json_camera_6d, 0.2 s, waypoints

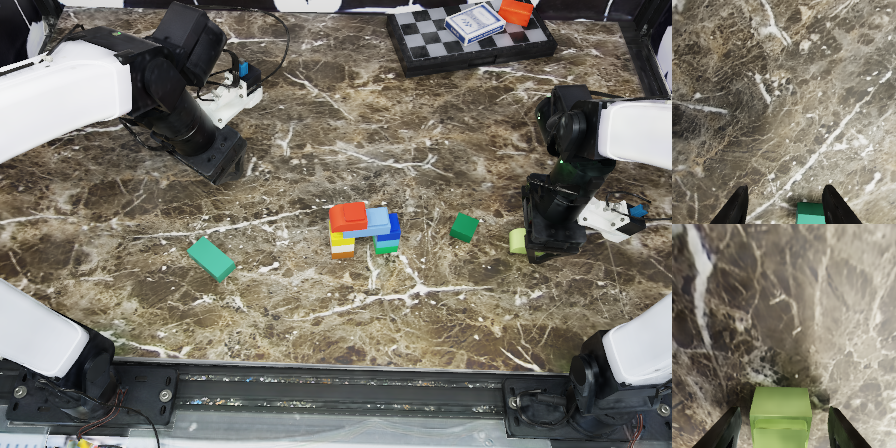R 287 22 768, -1 52 85, -12 85 -52, 56. L -158 -84 730, 16 27 95, 80 53 -29, 49. Camera 689, 0 -52 -86
{"right": {"position": [0.287, 0.022, 0.768], "rotation": [0.992, 0.110, -0.059, -0.125, 0.846, -0.518], "gripper": 0.056}, "left": {"position": [-0.158, -0.084, 0.730], "rotation": [0.579, -0.805, 0.130, 0.798, 0.528, -0.290], "gripper": 0.049}}

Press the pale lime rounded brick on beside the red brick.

{"right": {"position": [0.287, 0.022, 0.768], "rotation": [0.992, 0.110, -0.059, -0.124, 0.846, -0.519], "gripper": 0.056}, "left": {"position": [-0.156, -0.090, 0.732], "rotation": [0.565, -0.818, 0.109, 0.803, 0.514, -0.302], "gripper": 0.050}}
